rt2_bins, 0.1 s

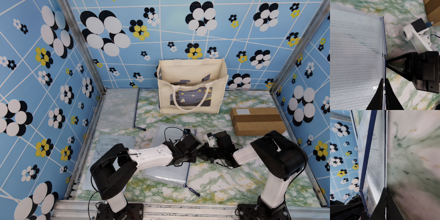R 276 -43 10, 24 80 -55, -13 -53 -84, 0. L 249 -10 62, 39 -35 -85, -24 -93 27, 5. Camera -120 77 893, 61 4 -79, 1 -100 -4

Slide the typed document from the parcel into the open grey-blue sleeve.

0 129 131 128 128 128 128 255 128 128 128 128 128 127 255
